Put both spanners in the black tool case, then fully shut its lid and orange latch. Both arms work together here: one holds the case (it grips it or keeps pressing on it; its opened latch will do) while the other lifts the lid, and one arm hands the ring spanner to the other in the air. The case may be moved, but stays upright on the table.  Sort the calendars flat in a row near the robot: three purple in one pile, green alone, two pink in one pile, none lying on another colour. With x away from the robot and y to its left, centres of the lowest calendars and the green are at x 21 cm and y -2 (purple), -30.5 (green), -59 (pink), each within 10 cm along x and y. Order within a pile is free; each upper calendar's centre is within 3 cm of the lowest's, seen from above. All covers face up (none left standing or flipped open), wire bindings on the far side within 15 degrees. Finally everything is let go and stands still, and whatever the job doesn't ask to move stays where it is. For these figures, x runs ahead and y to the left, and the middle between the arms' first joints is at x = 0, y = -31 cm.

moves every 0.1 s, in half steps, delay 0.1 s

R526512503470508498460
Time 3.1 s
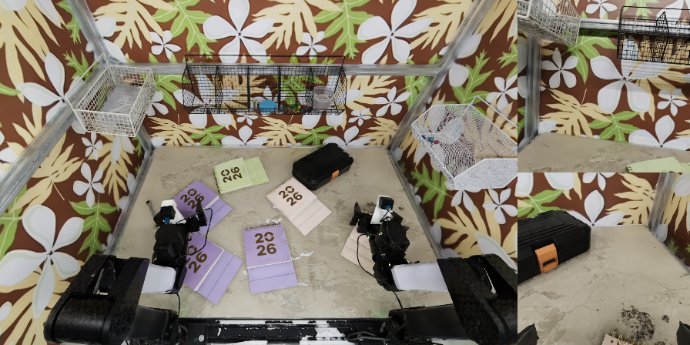C552 R595672351520521596598493481097 L438670346489513599599496512096

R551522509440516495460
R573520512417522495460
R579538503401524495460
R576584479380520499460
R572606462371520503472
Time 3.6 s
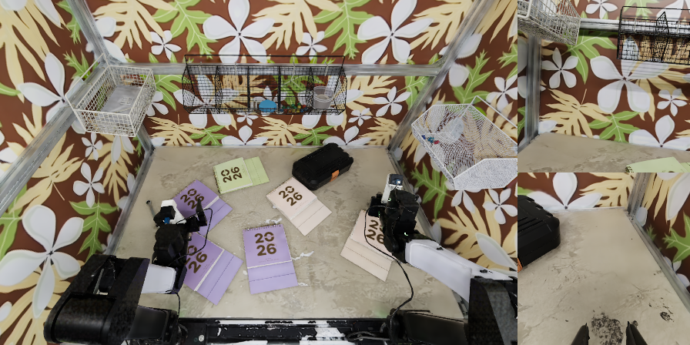C552 R608667360533551580594483472012 L438670346489513599599496512096

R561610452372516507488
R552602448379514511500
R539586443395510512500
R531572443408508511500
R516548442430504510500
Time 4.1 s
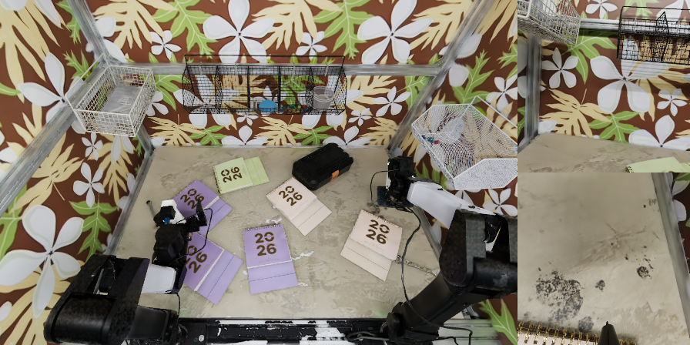C552 R620685361535590528593471478000 L438670346489513599599496512096

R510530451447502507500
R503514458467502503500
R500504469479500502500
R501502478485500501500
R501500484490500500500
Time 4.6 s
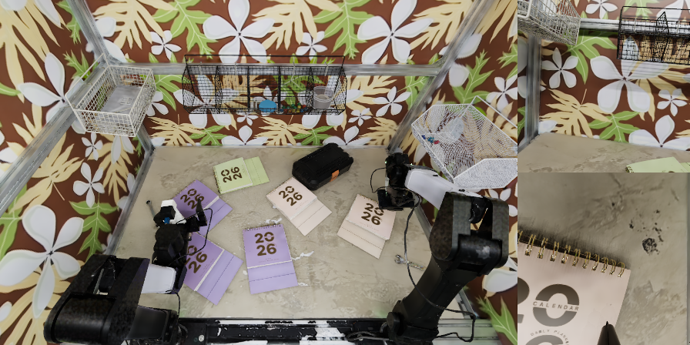C552 R621688356532594510594470483000 L438670346489513599599496512096

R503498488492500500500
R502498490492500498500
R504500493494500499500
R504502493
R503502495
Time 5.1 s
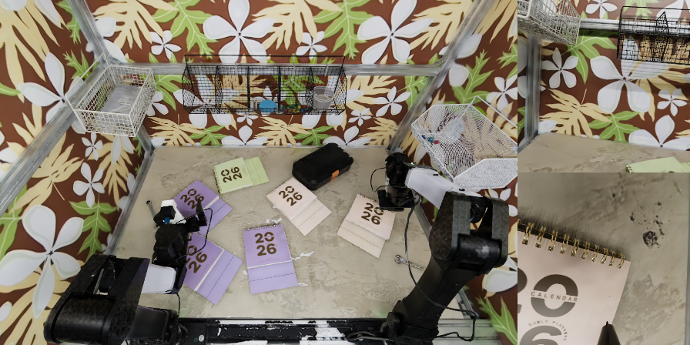C552 R621688355532595507594470484000 L438670346489513599599496512096

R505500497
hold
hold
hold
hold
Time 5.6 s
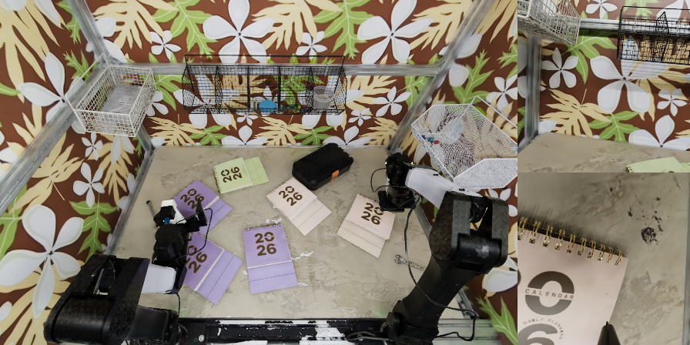C552 R621688354533594506594469484000 L438670346489513599599496512096

hold
R510500539500504500500
R521498576502510500500
R526498589502512500500
R523500573500512502500
R515500536496510501500
R507500516496508501500
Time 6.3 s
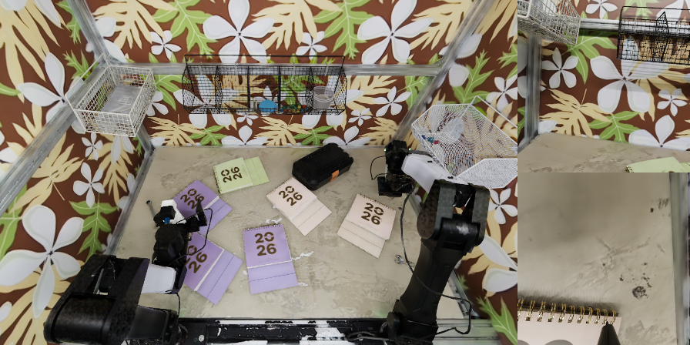C552 R626688372533594508593469480000 L438670346489513599599496512096

R500502498495506503500
R499502494496506501500
R499502494
R499502496
R498502498
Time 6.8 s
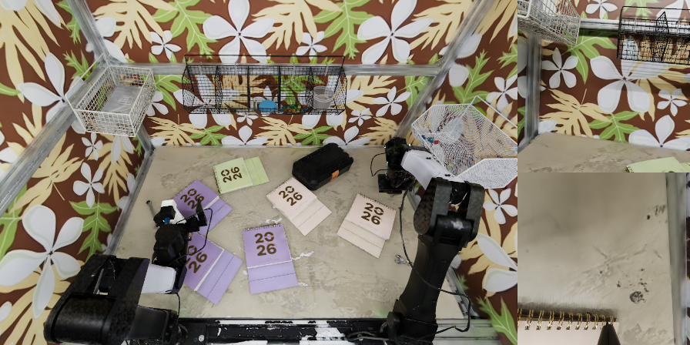C552 R626688372533594505593469479000 L438670346489513599599496512096

hold
hold
hold
hold
hold
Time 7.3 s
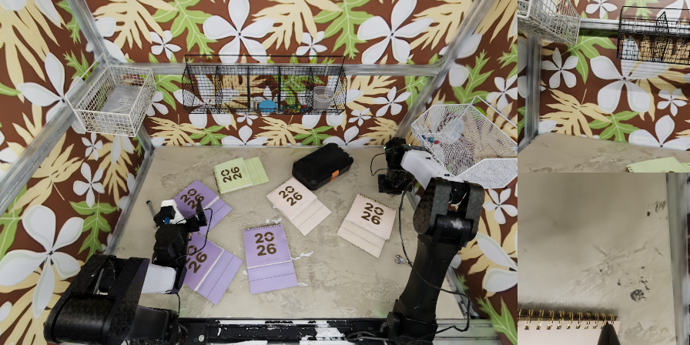C552 R626688371533594504592469477000 L438670346489513599599496512096

hold
R498506500
R498512498
R498516498500502502500
R499522496
R499528496
R499528496
R499530496
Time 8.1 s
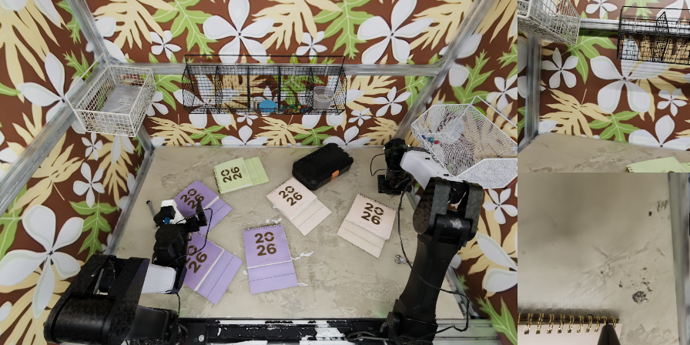C552 R626690371533594504592469476000 L438670346489513599599496512096

R498530498
R498528498
R498530498
R499530496
R499528496
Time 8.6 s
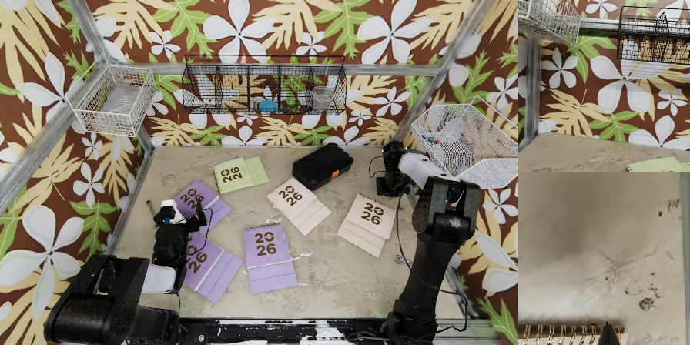C552 R626693371533594504592469476000 L438670346489513599599496512096

R498530498
R498530498
R498530498
R497530495
R499530496
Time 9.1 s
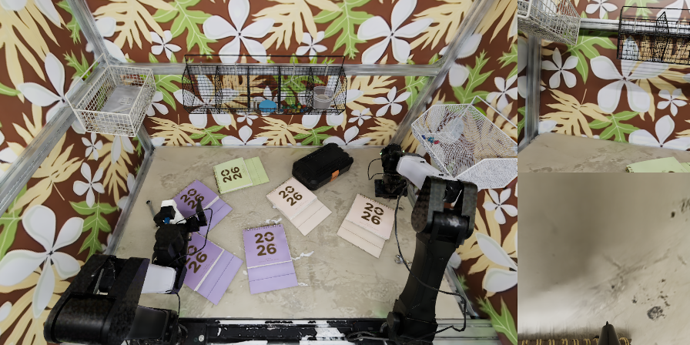C552 R627697371533594504592469476000 L438670346489513599599496512096

R499528496
R499528496
R499528496
R499528496
R499524496
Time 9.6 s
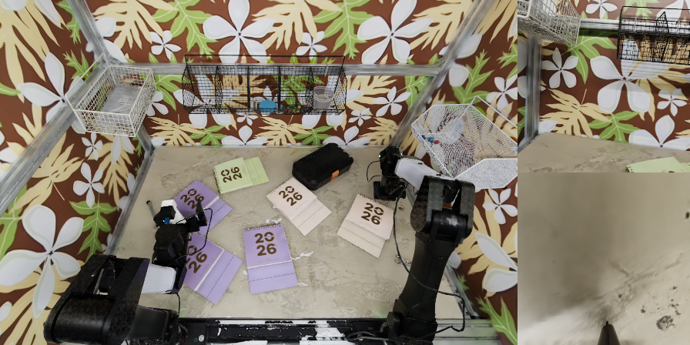C552 R627700371533594504592469476000 L438670346489513599599496512096

R499518496
R497518495
R497518493
R497518493
R497518493
R497516493
R500500500500500500500
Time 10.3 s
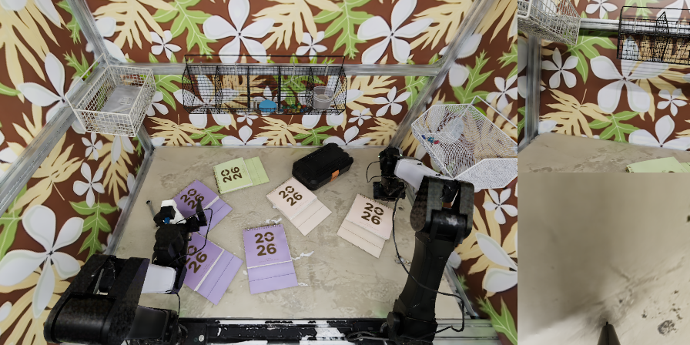C552 R627700372534594504592468476000 L438670346489513599599496512096

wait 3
R495496493500498502500
R492492488498496502500
R483494476
R475496462
R461496443
R452496428
R438496419495498505500
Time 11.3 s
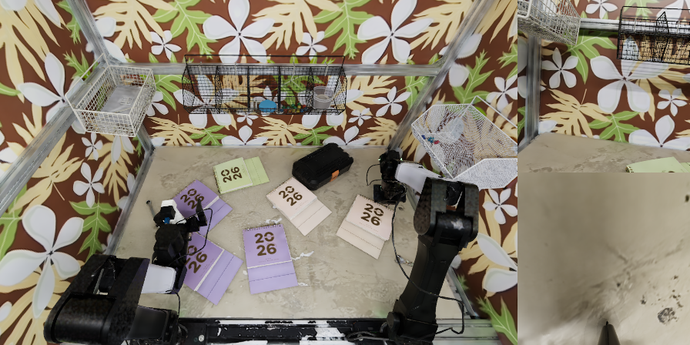C552 R625700366535593506591467475000 L438670346489513599599496512096

R432496416495498505500
R432496418497498505500
R432496418499498506500
R429496419500500508500
R429496419500500508500
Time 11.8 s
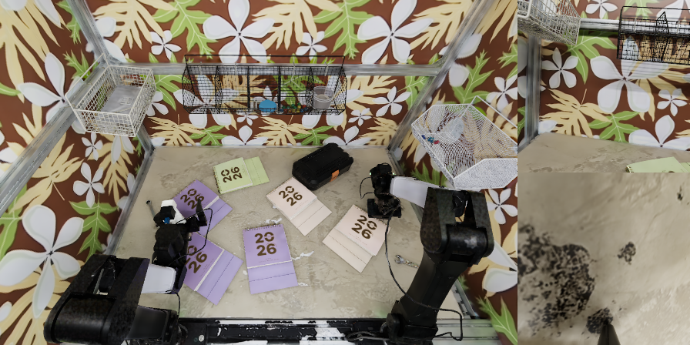C552 R615700350537593505591465477000 L438670346489513599599496512096

R434496427500500508500
R437496429500500508500
R450496446500500508500
R460494459500500508500
R472494476500500508500
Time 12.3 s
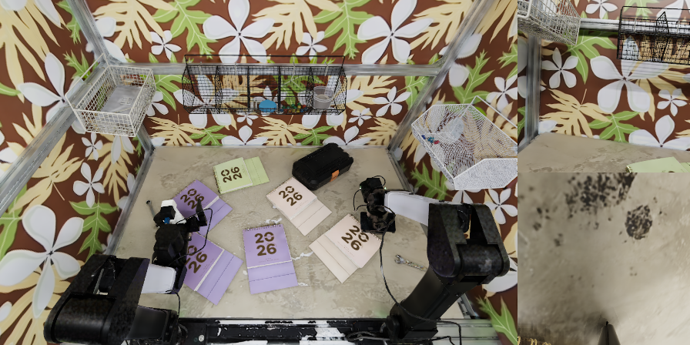C552 R606700339537593505591465477000 L438670346489513599599496512096

R479494483498500508500
R480494488498500508500
R482494488498498508500
R482494488498498508500
R482494488498498508500
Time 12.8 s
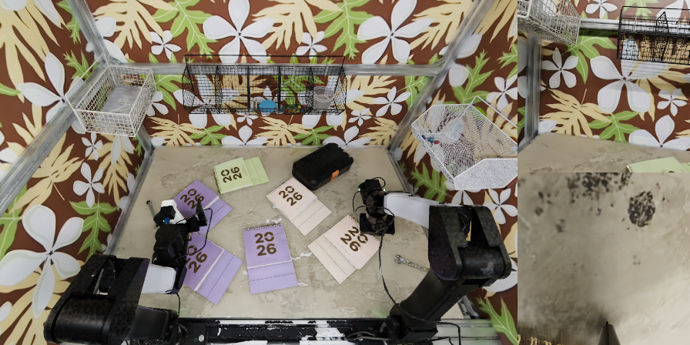C552 R606700338537593505591465476000 L438670346489513599599496512096

R482494488498498508500
R488494491
R495494497
R500496500
R503496503
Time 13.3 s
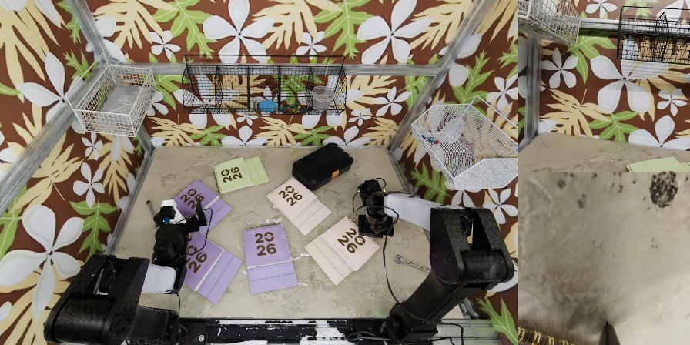C552 R603700336532595504593470477000 L438670346489513599599496512096

R505496505
R505496505
R505496505
R505496505
R505496505
R505498505
R505498505
R503498505
R503498505
R503498505
R503498505
R501498504
hold
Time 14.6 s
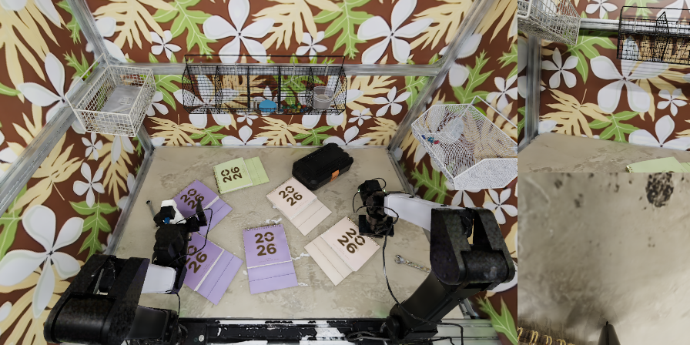C552 R603700336533594504592469477000 L438670346489513599599496512096

R505470507 L546512522481524504460
R508440512 L595526545461546508460
R505434513511482515534 L636528564449566509460
R501446506522464531534 L658540567439578509476
R496474489526444542521 L660564555428582511487
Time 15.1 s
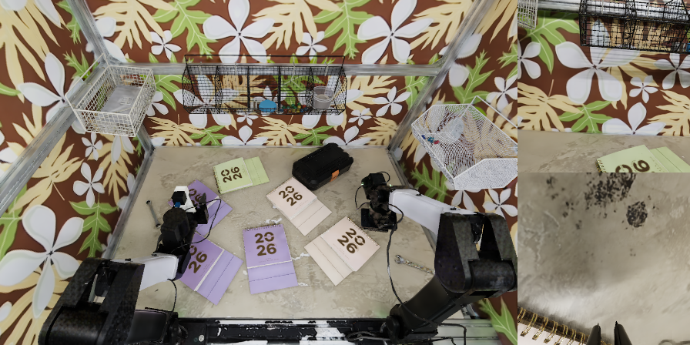C552 R604691339530595511594472478023 L450668355508524597600499492041

R486496491528428549500 L662584547420584511500
R473502502530414549500 L666588538417584505500
R466498515532406550500 L667580532418584499500
R459492518531404554500 L661576522422580493500
R456490515529404555500 L654574515422578490500
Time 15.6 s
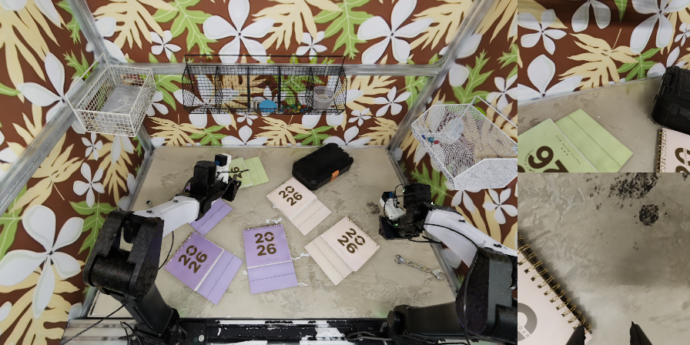C552 R607688335494595531599501516034 L482674376551560561582486445034

R455490509525418556500 L625578498431566487500
R456490507521430554500 L601578485437554487500
R456488503517448547500 L566564467450540487500
R459488499514460538500 L546544469461530490500
R464490498510474529500 L525520469473520492500
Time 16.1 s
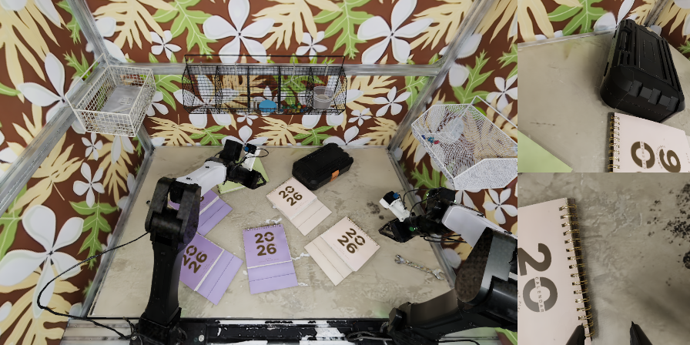C552 R605687337461587532584519551034 L499686382568570522562461432034

R472494498507484524500 L517506477485514493500
R478496499504490519500 L512502480491510494500
R481498502503494517500 L509502486493508496500
R483498503501496515500 L509502488495506497500
R485498503501498515500 L508502490495506497500
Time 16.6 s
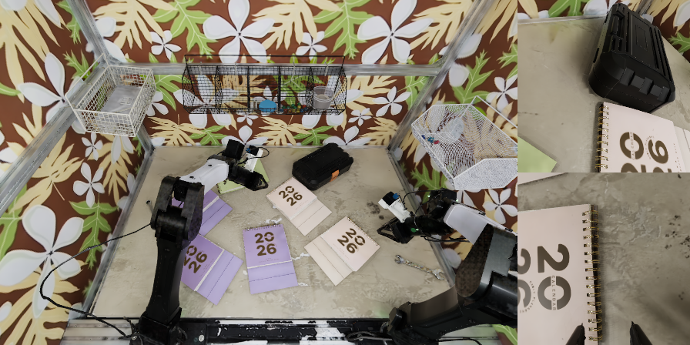C552 R603686336456584531580521556034 L500686380570570516559456432034

R487498503501498513500 L509502494497506497500
R489498502502500511500 L507504495
R494498501501500506500 L505504497
L500504498
hold
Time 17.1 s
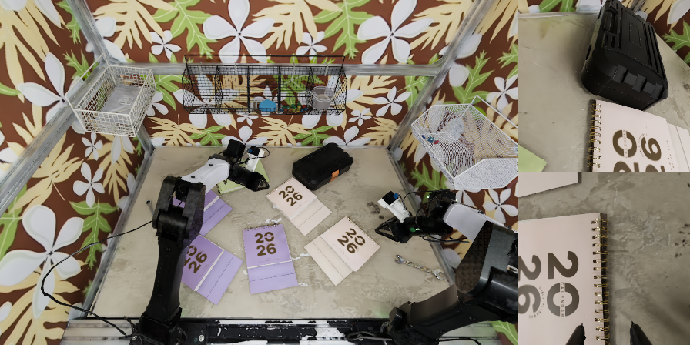C552 R601686336450581531578526557034 L502687379571569513556455431034

hold
hold
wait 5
R496514511497500512500
R487526524495500525500
R481534531492500535500
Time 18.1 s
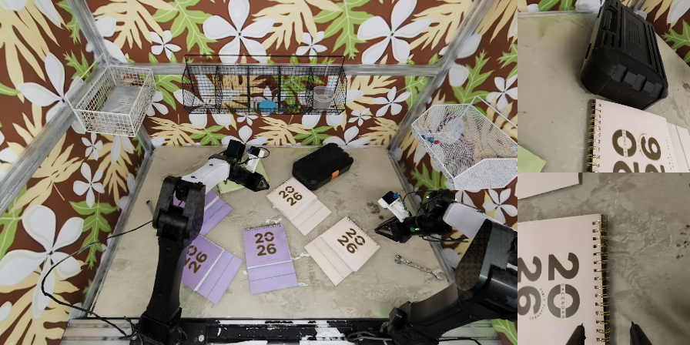C552 R601688338447579530577530556034 L502687379571569512556454431034

R475532531494500540500
R476520528496502536500
R478510524500502531500
R481502514499500524500
R484498509500500518500
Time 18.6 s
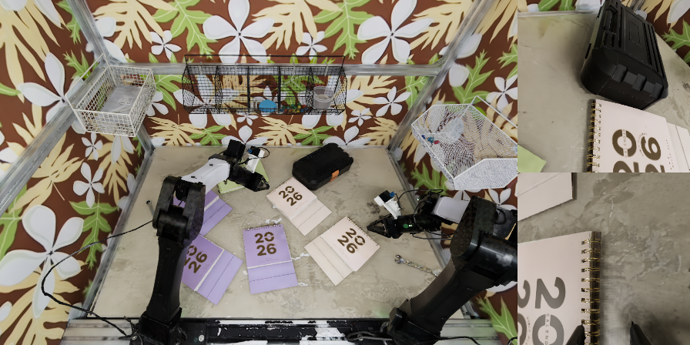C552 R598694343433569527570548554034 L502687379571569512556454431034

R487496503499500512500
R488496499500500508500
R490496498501500506500
R491498496
R493498496
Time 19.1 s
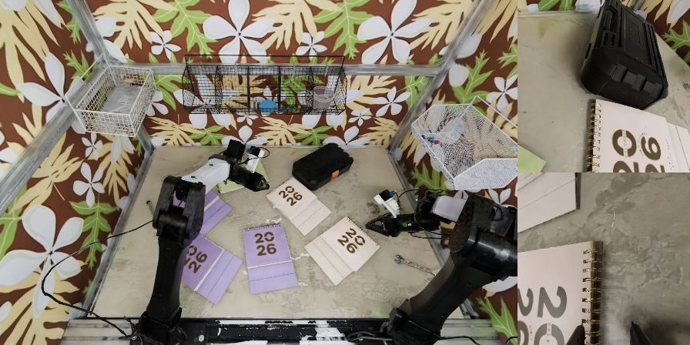C552 R597694344430566527568550554034 L502687379571569512556454431034

R493500496
R493500496
R493500494
R495502495
R495502495
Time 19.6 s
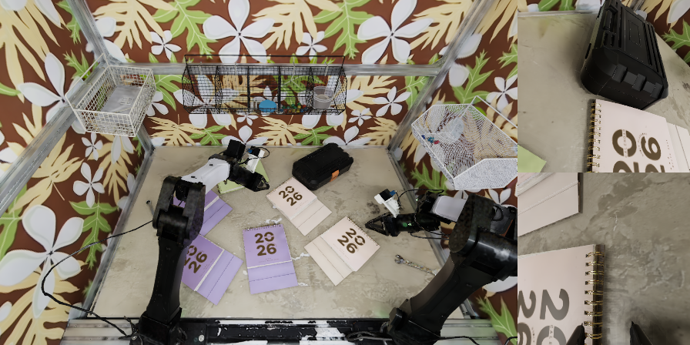C552 R597694344429565528568550554034 L502687379571569512556454431034

R495504493
R497504495
R499502496
hold
hold
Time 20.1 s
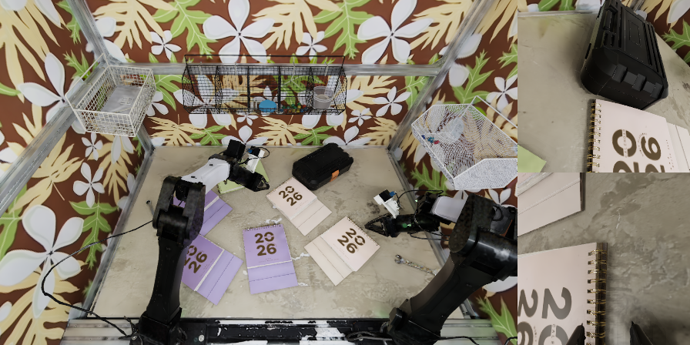C552 R597694344429565527567551554034 L502687379571569512556454431034

R498506500
R496512499498498500500
R496512499
R500514500
R502516502
R503520503
R503522505
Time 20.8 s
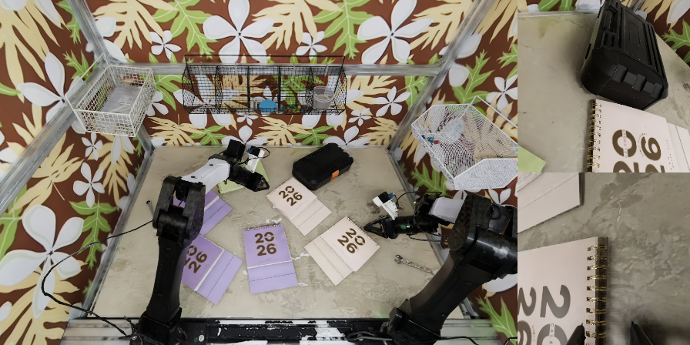C552 R596696343428565526566553552034 L502687379571569513556455431034

R505522507
R505528505
R500500500500500500500
R500500500500500500500
hold
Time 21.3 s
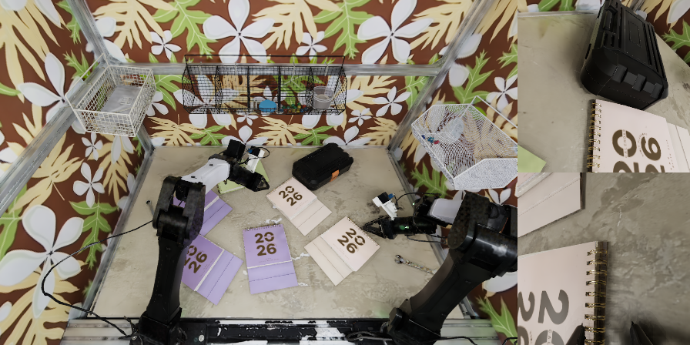C552 R595696343426562527565554553033 L502687379571569513556455431034

hold
R506512499499500494500
R512520501500500490500
R505520497500500490500
R500520492500500490500
R495520487499498487500
R492520482497498487500
R490520479495498487500
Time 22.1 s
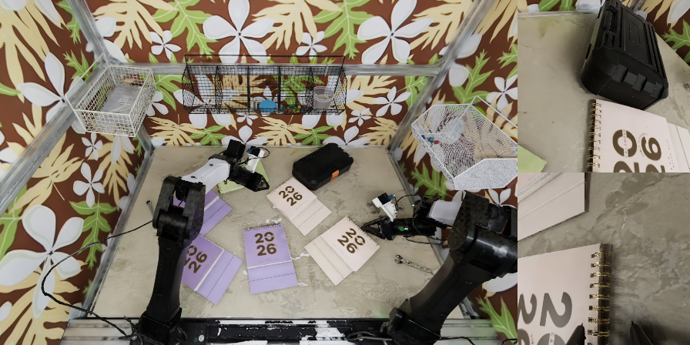C552 R594696343426560530565553555033 L502687379571569513556455431034

R489520477493498486500
R494522480491498486494
R497524485491500486494
R501522488491500486500
R503520488491500486500
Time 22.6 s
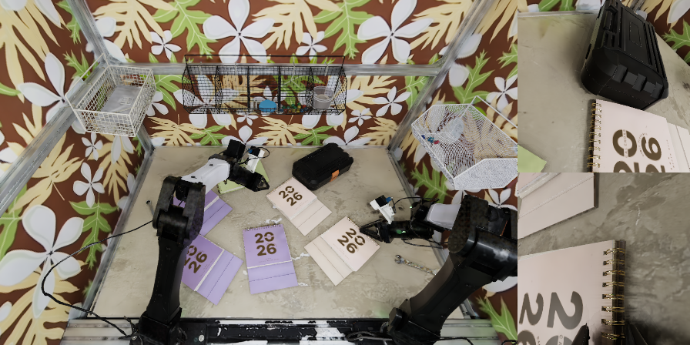C552 R592697341426560530565553555028 L502687379571569513556455431034

R504520489491498486500
R504520489490498488500
R504520489490498488500
R504520489490498488500
R504518491492498488500
R504518491492498488500
R504522491492498488492
R504524491492498488492
R504524491492498488492
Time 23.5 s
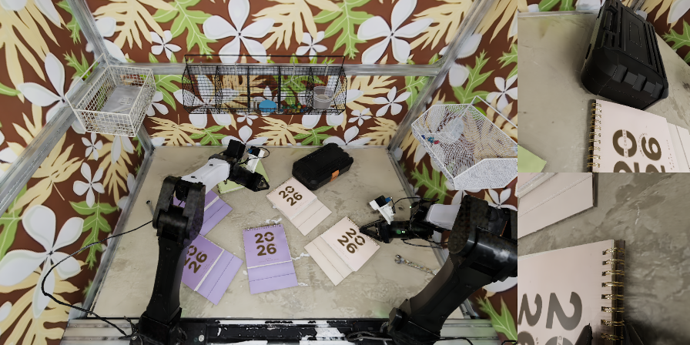C552 R592697341427561530566552555020 L502687379571569513556455431034

R503524488492498490500
R503522488491498492500
R501522488491498492500
R501522486491498492500
R501522486491498492500
R501520488491498492500
R501520488491498492484
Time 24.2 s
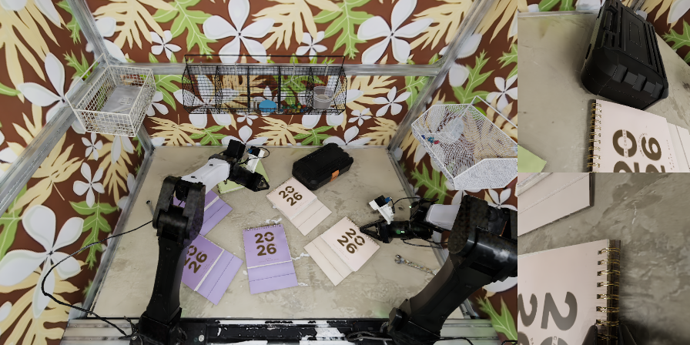C552 R592698342427561530566551555016 L502687379571569513556455431034

R501520488491498492484
R503520488491498492488
R503520488491498492488
R503520488491498492488
R503520488491498492490
R503520488493498492490
R503520488493498492490
R503520488493498492490
R503520488493498492490
R503520488493498492490
R503520488493498492490
R503520488493498492490
R499498485491496494490
R496474483491496496490
R492456480489496496490
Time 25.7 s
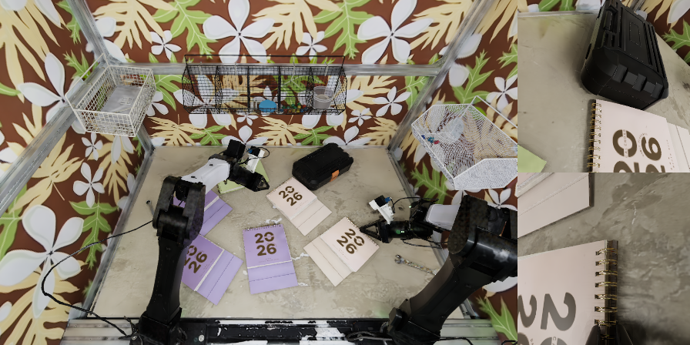C552 R592697341427561530566552554013 L502687379571569513556455431034

R490438479488498497490
R493432486492500500490
R494428499497502505490
R496434507503502507490
R496442509505502507490
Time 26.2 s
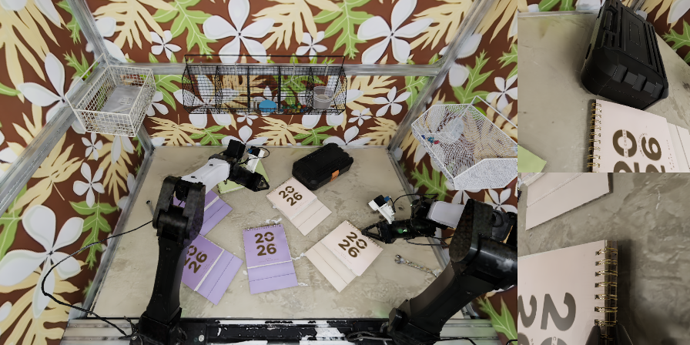C552 R591692337428566523566555551013 L502687379571569513556455431034

R496452509505502507490
R496456511507502506490
R499458516509504504490
R499460516509502504490
R499460516509502504490
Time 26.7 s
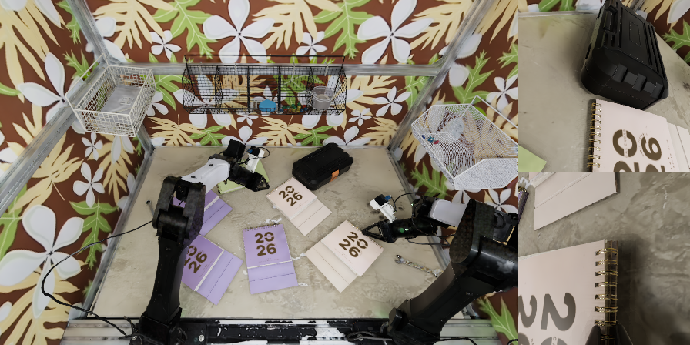C552 R590691336428566521566556550013 L502687379571569513556455431034

R499462516509502504490
R499464516509502504490
R497474512507502506490
R494484507503502507490
R495494503501502506490
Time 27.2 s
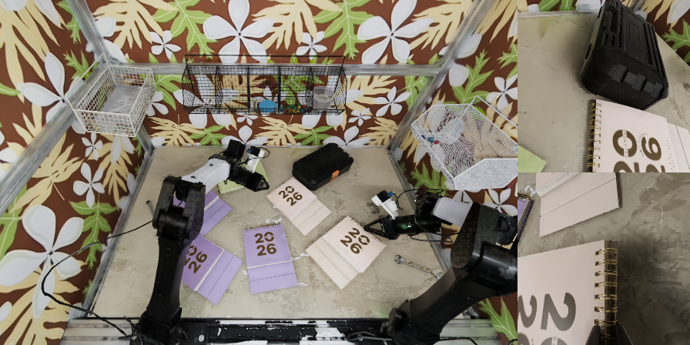C552 R590687338428565524566554552013 L502687379571569513556455431034

R498496502
hold
hold
hold
hold
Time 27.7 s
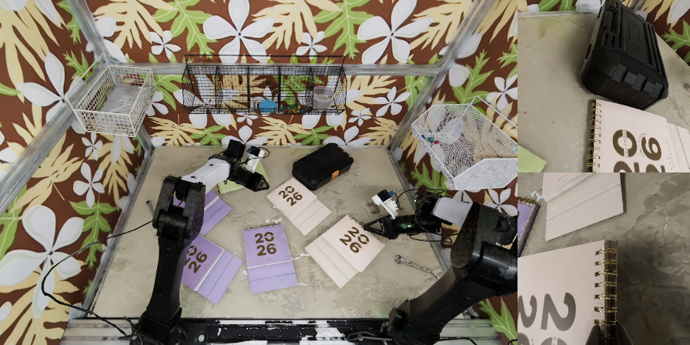C552 R590686338427563524565555552013 L502687379571569513556455431034

hold
R475500495501484506490
R448496487501468515490
R427498480499446514490
R416506470496432511490
R426508464494424507490
R437506460495420503490
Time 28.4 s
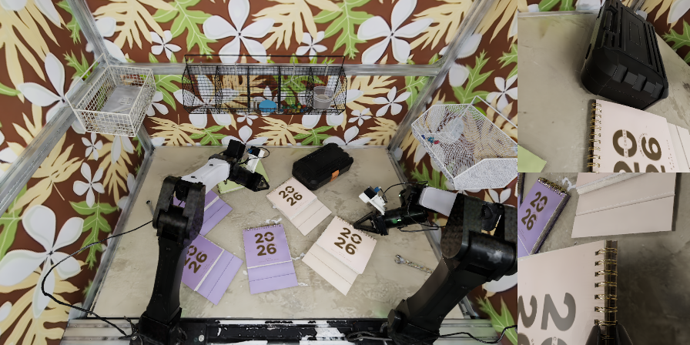C552 R577684338419558502543557570013 L502687379571569513556455431034

R450510455492418500490
R458514448491416496490
R471528447491426494490
R481538447493436492490
R498546451493458494490
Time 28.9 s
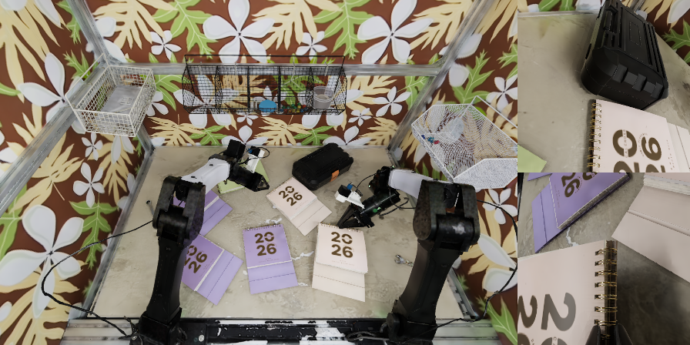C552 R566686337425559470507553585013 L502687379571569513556455431034

R509548457491472494490
R514550462491484494490
R514554464491488492490
R514558464493490492490
R513560468493490492490
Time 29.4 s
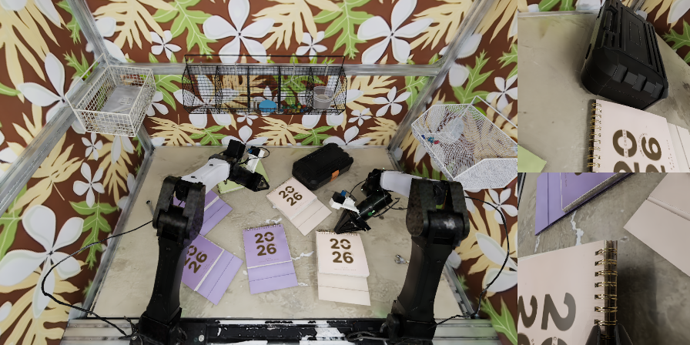C552 R566691335428560465501551586013 L502687379571569513556455431034

R512550472493490492490
R514540474491490492490
R512530472490490492490
R513526470490492492490
R513526470487492493490
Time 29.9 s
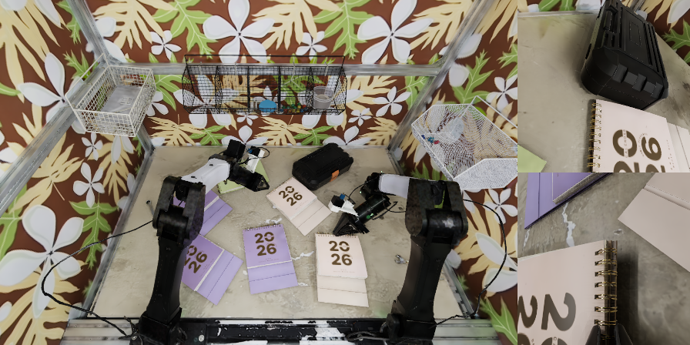C552 R566694335428561466500549587013 L502687379571569513556455431034

R513526470487492493490
R510522473489492494490
R507514479491494496490
R505504487497496497490
R501500494
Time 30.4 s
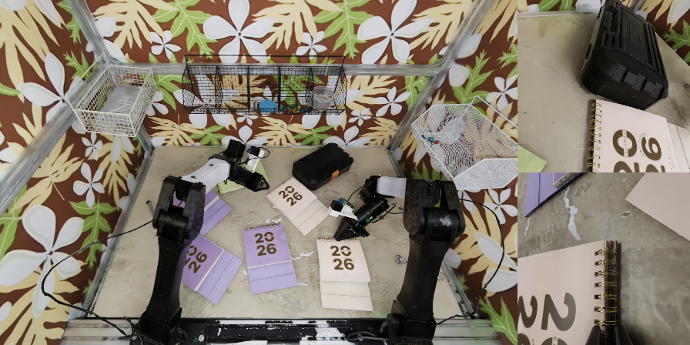C552 R567697332431561461499553585013 L502687379571569513556455431034

R501498496
R500496498
R500496498
hold
hold
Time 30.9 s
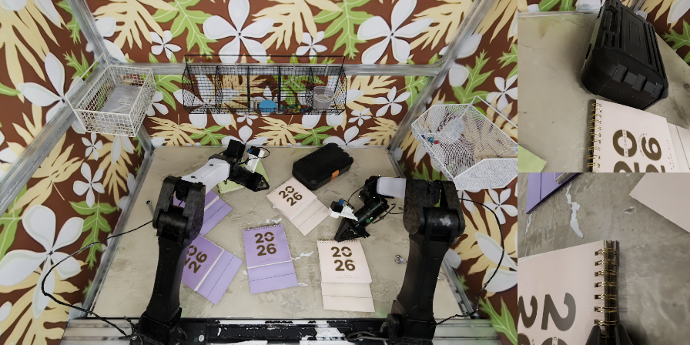C552 R568697331431561460499553585013 L502687379571569513556455431034

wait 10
R498494502500502500514 L527510526502496492500
R500492502500502500510 L552520552501494484500
R499488504500502500508 L564526565502494480500
R499486512 L568526555501496478500
R498470518506500499500 L552510536500496482500
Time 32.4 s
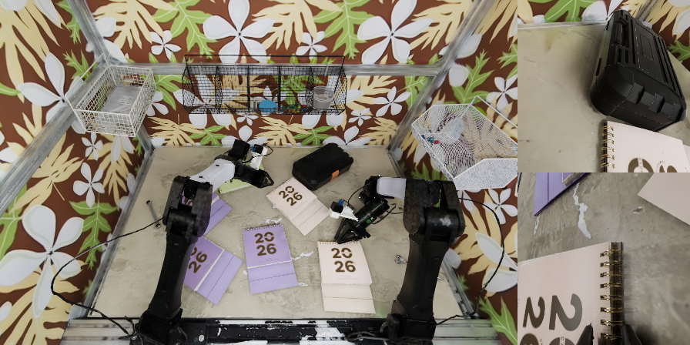C552 R568696329431559458499557582022 L509693388574565516556452433034

R501454525508500500500 L539492527501498484500
R506434530511504494500 L523482515503500486500
R512422529512508490500 L516482510502502490500
R534428522511526466500 L512490501502502492500
R553440518512542445500 L509494498499502494500
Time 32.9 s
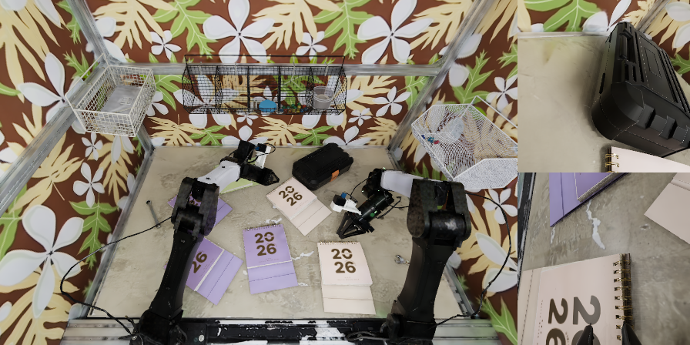C552 R568686331432561460502556582022 L512693392577561518556450434034

R571456513511558431500 L509496496
R582472520514566425500 L508498493
R586486529517576428507 L505498495
R588490537521582429507 L505500495
R589488542528588436500 L503502497
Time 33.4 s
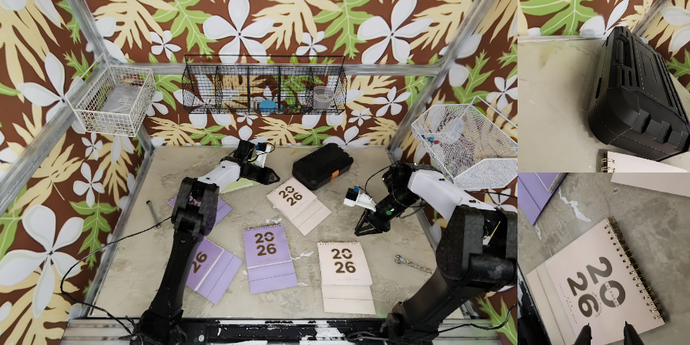C552 R579674327452586485554543572029 L513692392579559518554449433034

R588482549535592442500 L501504496
R589478552541596450500 L500504498
R588472556547596453500 L498504498
R589468560552598460500 L498506498
R589462562556598467500 L498504498
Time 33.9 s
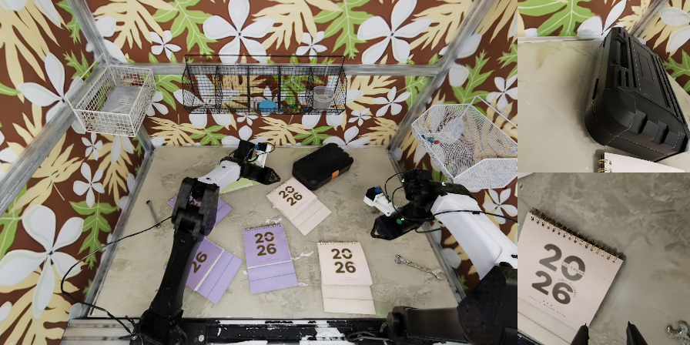C552 R591670324480597514593514535029 L514692392579559518553448433034

R589458564563598475500 L498504498
R586452566566596479500 L498504498
R578448566565584481500
R571446568561574482500
R559450566552556485500
